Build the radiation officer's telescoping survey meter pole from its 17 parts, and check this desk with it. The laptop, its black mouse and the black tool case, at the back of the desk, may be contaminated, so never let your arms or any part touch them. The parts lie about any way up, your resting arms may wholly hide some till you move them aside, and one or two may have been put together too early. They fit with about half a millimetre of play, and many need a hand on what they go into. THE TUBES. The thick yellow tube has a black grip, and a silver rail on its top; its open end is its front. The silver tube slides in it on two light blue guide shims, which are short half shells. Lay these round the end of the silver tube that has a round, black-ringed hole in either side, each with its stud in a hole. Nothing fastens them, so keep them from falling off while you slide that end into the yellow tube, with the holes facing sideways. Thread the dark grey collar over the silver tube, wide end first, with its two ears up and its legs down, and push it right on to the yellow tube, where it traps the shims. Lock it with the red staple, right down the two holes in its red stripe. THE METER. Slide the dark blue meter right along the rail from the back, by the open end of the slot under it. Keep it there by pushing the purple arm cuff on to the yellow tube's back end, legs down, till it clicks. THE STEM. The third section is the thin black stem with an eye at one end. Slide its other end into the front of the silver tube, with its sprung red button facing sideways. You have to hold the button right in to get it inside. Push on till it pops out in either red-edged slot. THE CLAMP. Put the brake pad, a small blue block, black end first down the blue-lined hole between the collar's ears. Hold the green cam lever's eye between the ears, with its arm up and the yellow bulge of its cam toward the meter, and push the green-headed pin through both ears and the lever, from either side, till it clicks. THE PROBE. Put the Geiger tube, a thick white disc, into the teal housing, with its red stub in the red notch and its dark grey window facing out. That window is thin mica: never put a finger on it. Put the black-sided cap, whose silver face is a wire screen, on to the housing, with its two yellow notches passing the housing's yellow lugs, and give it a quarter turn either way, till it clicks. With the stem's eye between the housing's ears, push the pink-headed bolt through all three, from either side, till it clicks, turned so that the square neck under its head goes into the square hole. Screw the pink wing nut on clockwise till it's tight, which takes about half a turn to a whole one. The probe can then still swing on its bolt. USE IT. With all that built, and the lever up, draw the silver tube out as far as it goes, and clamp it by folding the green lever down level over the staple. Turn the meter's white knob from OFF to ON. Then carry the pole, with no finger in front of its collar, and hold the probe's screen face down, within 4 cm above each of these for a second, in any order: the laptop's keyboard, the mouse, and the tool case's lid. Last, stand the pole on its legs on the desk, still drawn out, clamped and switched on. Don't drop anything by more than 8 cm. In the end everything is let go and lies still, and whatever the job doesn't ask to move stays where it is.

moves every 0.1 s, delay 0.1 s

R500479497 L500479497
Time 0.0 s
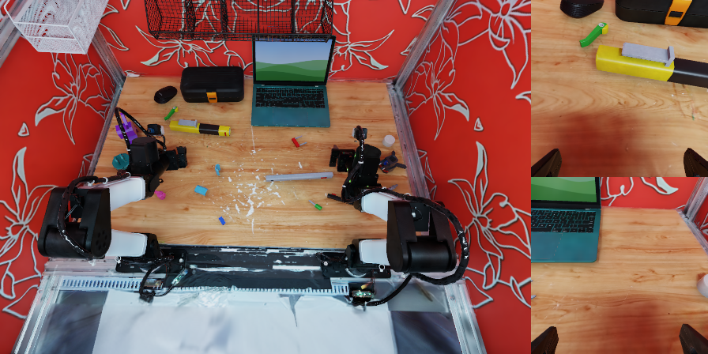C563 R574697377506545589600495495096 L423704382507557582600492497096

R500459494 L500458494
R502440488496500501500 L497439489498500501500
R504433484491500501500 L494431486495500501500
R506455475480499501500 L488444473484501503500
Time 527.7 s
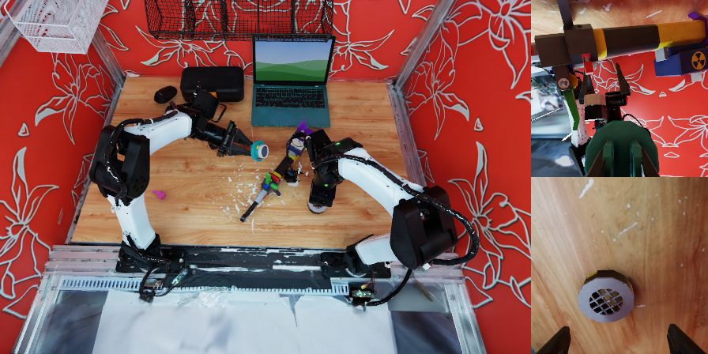C563 R546702338501600501520499598076 L497679362592531475532478592026

R502501493497499499500
R501500496
hold
hold
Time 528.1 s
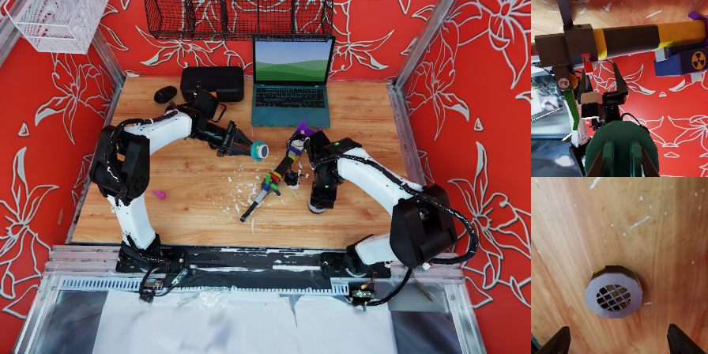C563 R547702336502600498519502598076 L497679362592531475532478592026

hold
hold
R499511499
R500520497
R500526496
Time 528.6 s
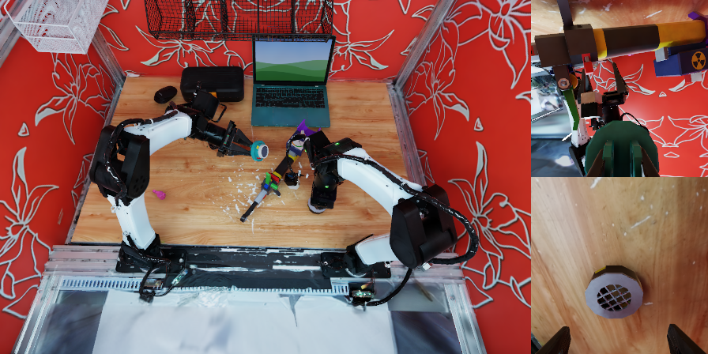C563 R547703336502600498519502598076 L497679362592531475532478592026

R500522497500501500500
R498519502
R497517503
R499518502
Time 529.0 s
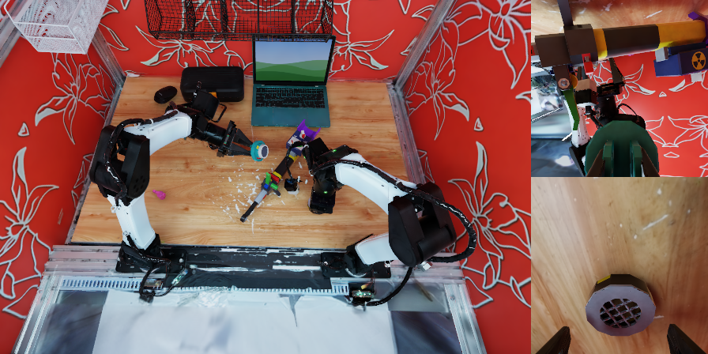C563 R547708335503600497518502598076 L497679362592531475532478592026

R499516500
R499514501
R499513501
R500514501
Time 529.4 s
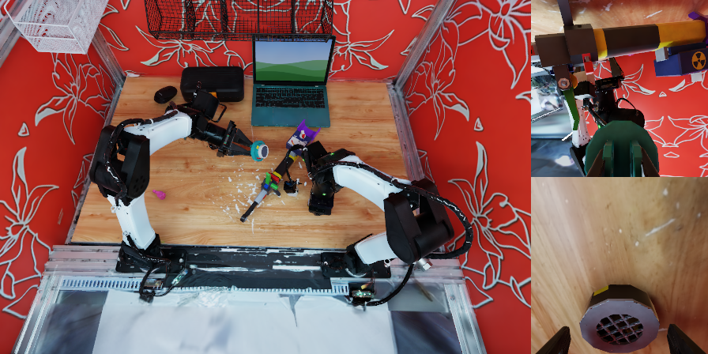C563 R547712335502600498518502598076 L497679362592531475532478592026

R501514500
R501511499
R500508499
R501506499
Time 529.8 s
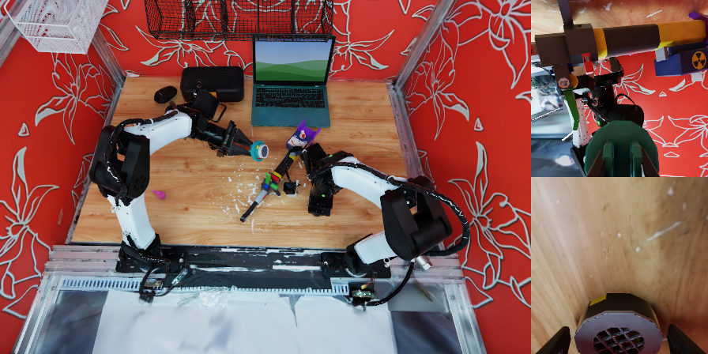C563 R547714335502600498518502598076 L497679362592531475532478592026

R501506499
R501506498
R501505498
R501504498
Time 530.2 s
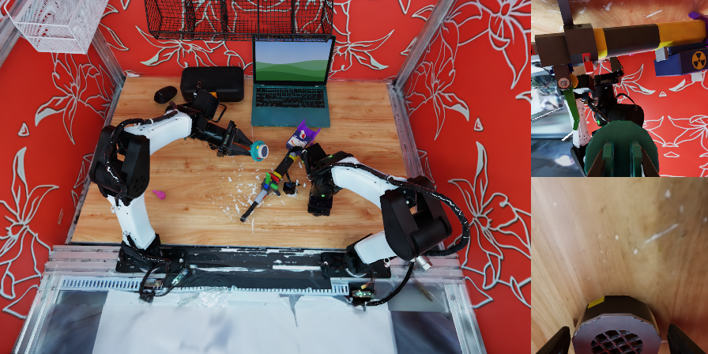C563 R547715335502600498518501598076 L497679362592531475532478592026

R501503499
hold
hold
hold
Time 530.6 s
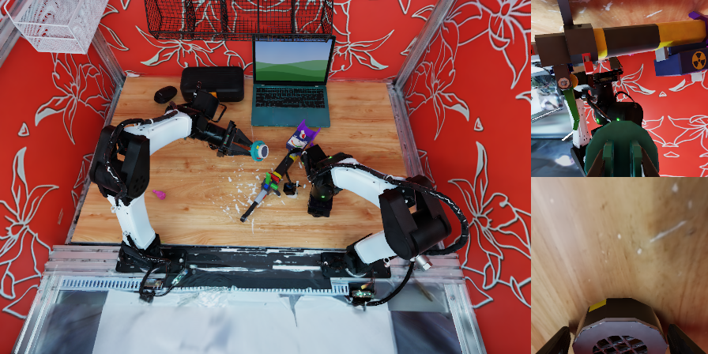C563 R547716335502600498519502598076 L497679362592531475532478592026

hold
R500500500500500500479
R500500500500500500479
R500500500500500500489
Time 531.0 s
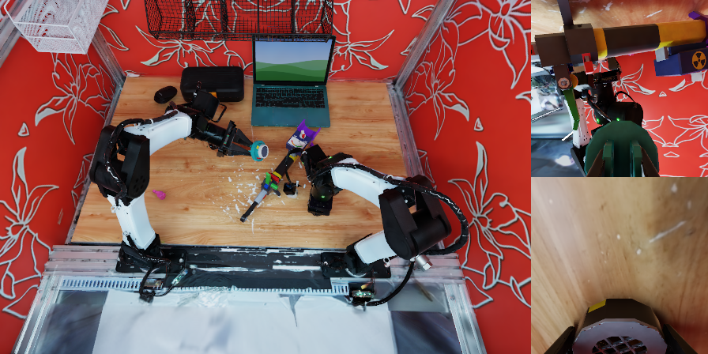C563 R547716335502600498519502598064 L497679362592531475532478592026

R500500500500500500494
R500500500500500500494
R500499500500500500494
R500500500500500500504
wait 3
R499485501 L491504511506498499490
R498470501501500501500 L483507523513496498490
R498470502 L483507522513496498490
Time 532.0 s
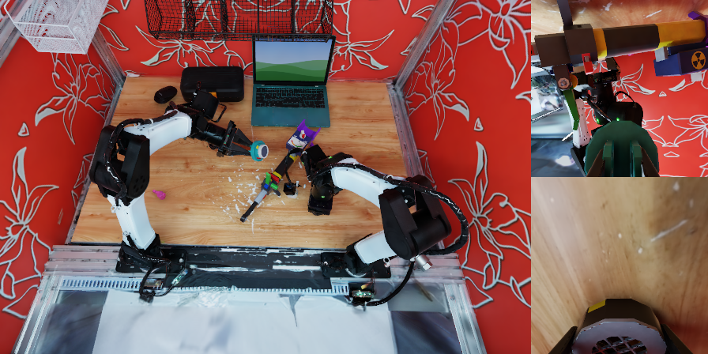C563 R547715335503600497519503598062 L497679362592531476532477592026

R488465508503503509500 L488507516510497498490
R482466511503505516500 L497508507506499499490
R475466514503506521500 L500508503504500500490
R470466518505507525500 L500508501
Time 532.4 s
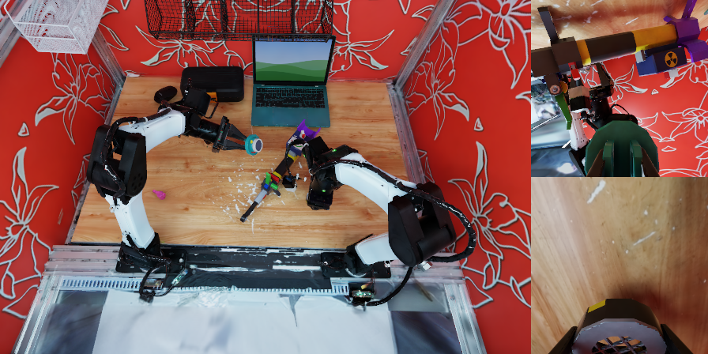C563 R544707337495600499521502598062 L493678367594530482528469591026

R467467520506508527500 L500508501
R465467522506508528500 L499508501
R464464525508508529500 L500507501
R462461528509508530500 L500505501
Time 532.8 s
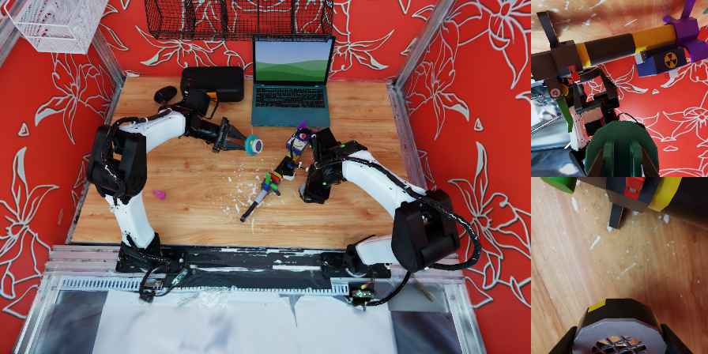C563 R537701340474596503529505596062 L493679367594530482528467590026

R462459528510508531500 L500505501
R462458529510508531500 L500504501
R462457530510508531500 L500503501
R463458529510508531500
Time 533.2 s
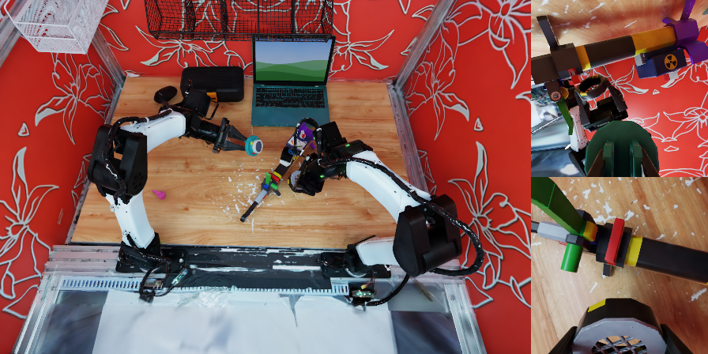C563 R527695347451587511536508593062 L493680367594530482528467590026

R464458528510508531500
R465458526510508531500
R465456527510508531500
R466455526511508531500
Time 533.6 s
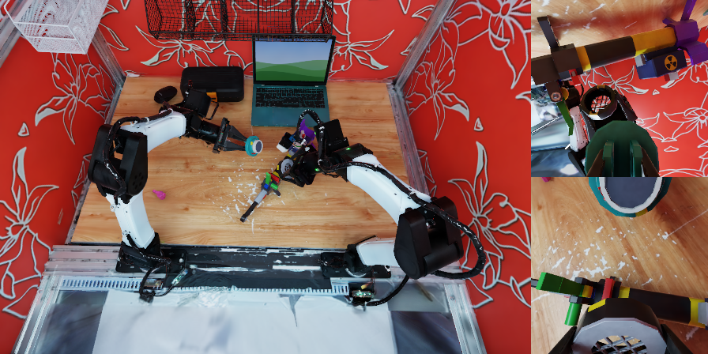C563 R518689353433571521542513590062 L493680367594530482528467590026

R473460522510506525500
R474462518510504522500
R476463518510503519500
R477467516510502518500
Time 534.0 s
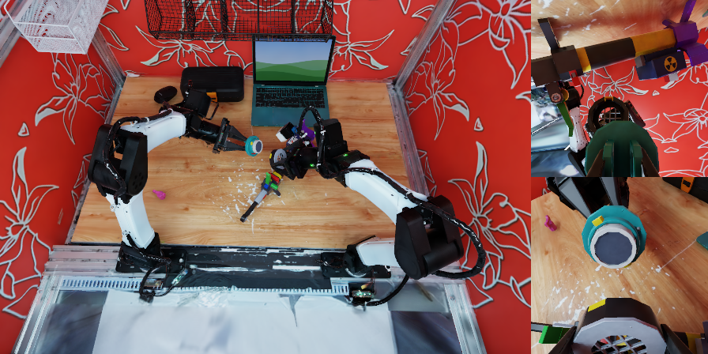C563 R511683359423556530547518586062 L493680368593531482528467590026

R480472515508502515500
R482480512507501511500
R484483510507501508500
R486486509507500506500
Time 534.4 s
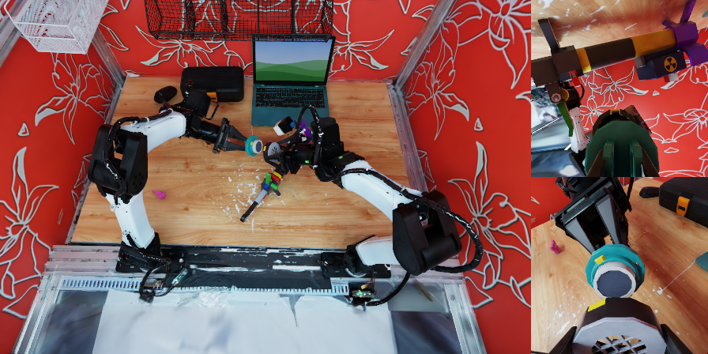C563 R506679362418546533547521586062 L493681368593531482528467590026

R488488509506501505500
R489489510506501504500
R489489510507501504500
R491487509507501504500
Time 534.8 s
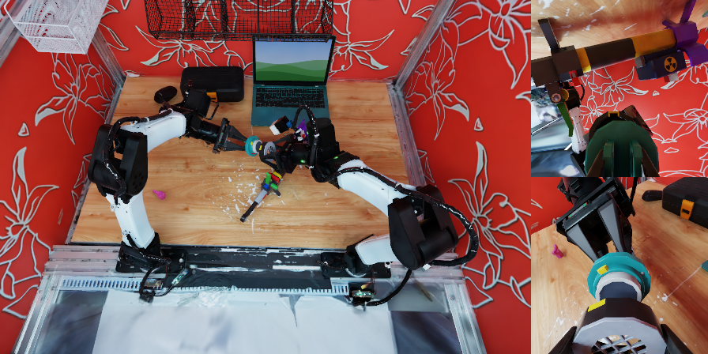C563 R503680363417545533546522586062 L493681368593531482528467590026

R494485509507501504500
R496484508507501503500
R496485508507501503500
R496485508507501503500
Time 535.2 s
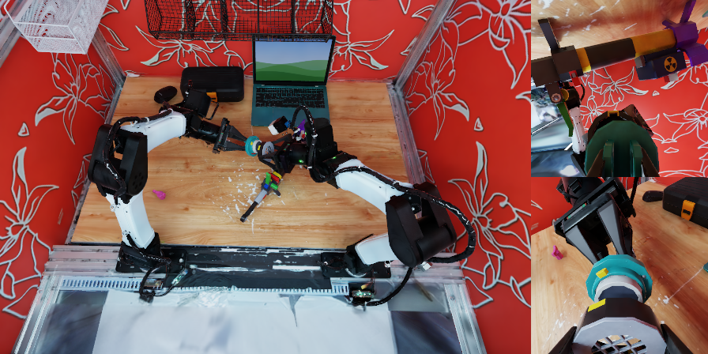C563 R502681363417544533546522586062 L493681368593531482528467590026

R496485507507501503500
R496486506506501503500
R497489505505500502500
R498491504503500502500
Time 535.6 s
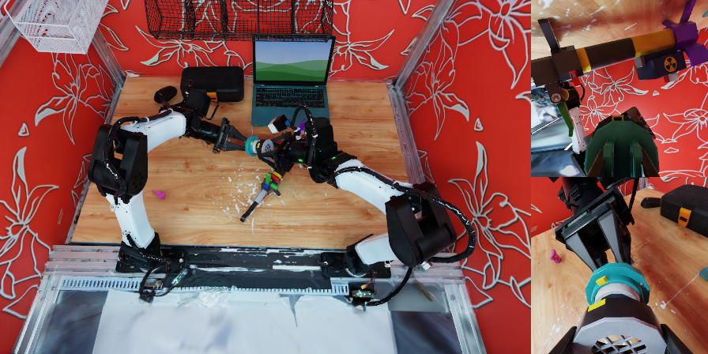C563 R501679364416542535546520586062 L493681368593531482528467590026

R499494503
R499495502
R500497501
hold
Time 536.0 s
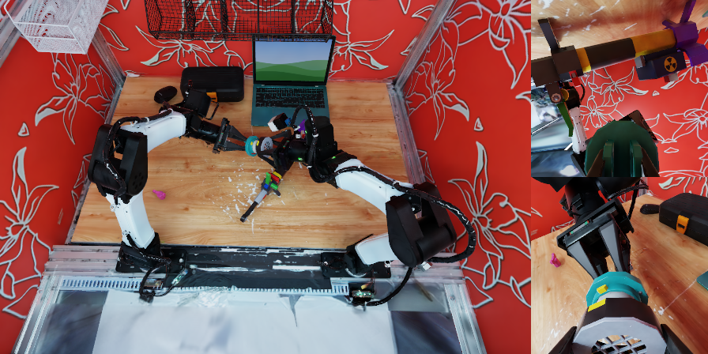C563 R501677365416540536546518587062 L493681368593531482528467590026

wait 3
R498503500
R495504500499500499500
R493506501
R493505501
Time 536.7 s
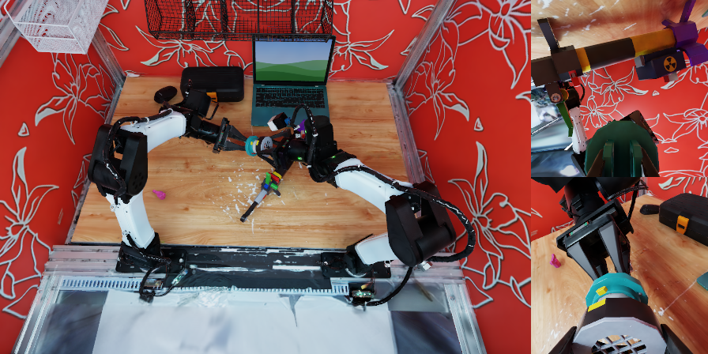C563 R500677365416540536546519587062 L493680368593531482528467590026

R493505502
R493503503
R494502503
R496500502
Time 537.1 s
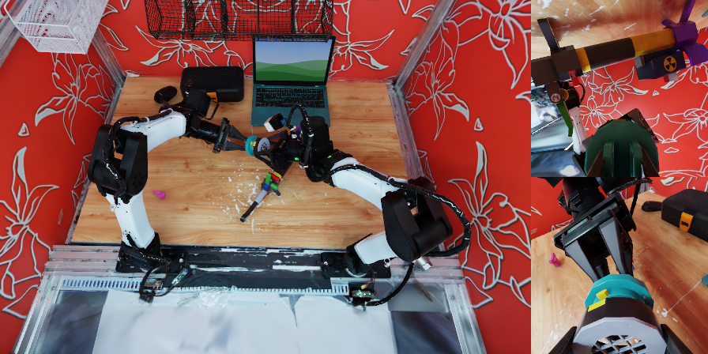C563 R499679366416541535546519587062 L493680368593531482528467590026

R498500502
R498500501
R498500501
hold
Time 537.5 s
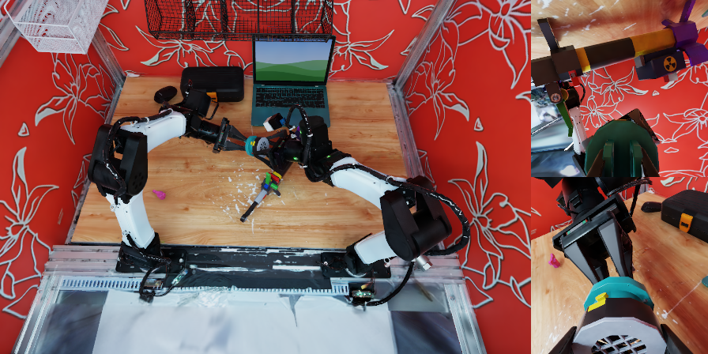C563 R498679366416541536546519587062 L493680368593531482528467590026

hold
hold
hold
hold
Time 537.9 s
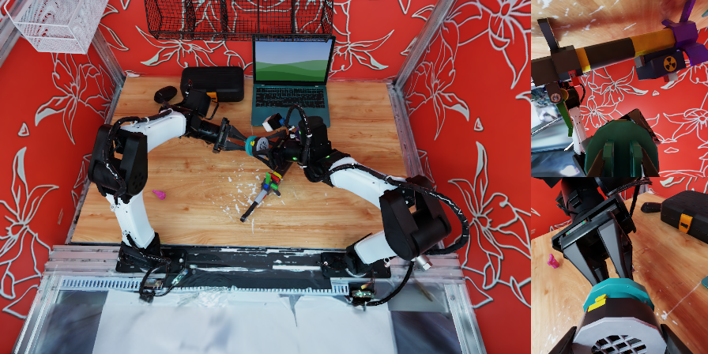C563 R498679366416541536546518587062 L493680368593531482528467590026

hold
R499500500
R498500500499499501500
R497501500
R497501500
R497501500
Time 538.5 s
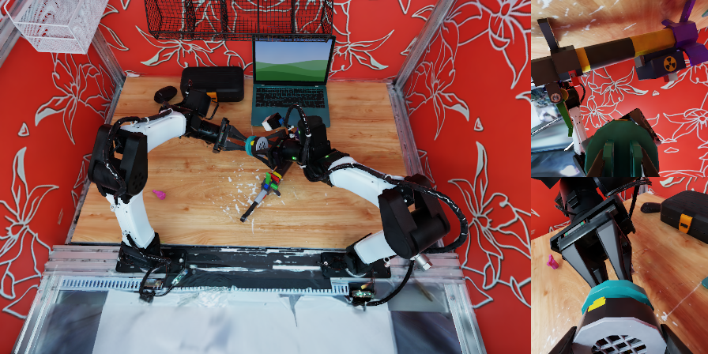C563 R497679367416541536546519587062 L493680368593531482528467590026

R496500500
R496501500
R495501499
R496501499
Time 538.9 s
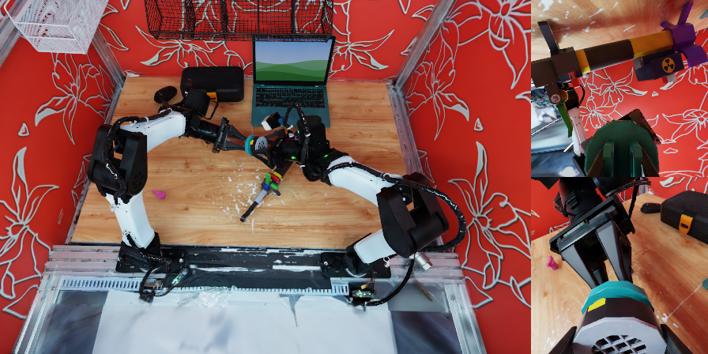C563 R497679367416540536546519587062 L493681368593531483528467590026

R496501499
R496501499 L501499498
R497501499 L501499498
R497501498 L501499498
R497501498 L501499498
R497501498 L501499498
R497502498 L501499498
R498501498 L501499498
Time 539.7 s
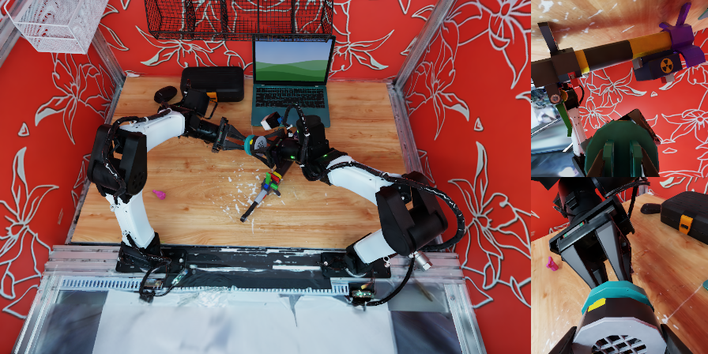C563 R496679367416540536546519586062 L492681369594531483527467590026

R498501498 L502499498
R498501498 L502499498
R498501498 L502499498
R498501498 L502499498
R498501498 L502499498
R498501498 L502500498
R498501498 L502499498
R501500497 L502499498
R503499496 L502499498
R504498495 L502499498
R507497494500499499500 L502499498
R509496493 L502500498
R510496493 L502499498
R509496494
